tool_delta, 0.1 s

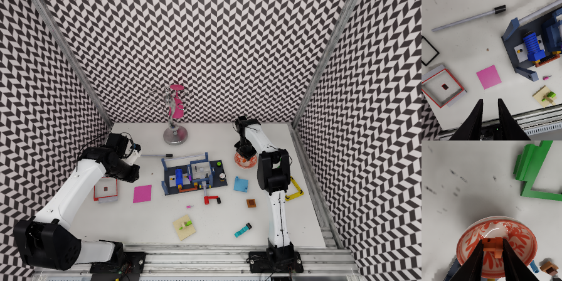R 173 826 563, 11 99 4, 65 -4 -76, 30. L -327 714 392, 6 97 25, 97 0 -25, 24. Camera 880, -1 77 63, 100 1 0

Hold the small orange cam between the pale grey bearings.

R498506492499500500490 L500500500500500500501
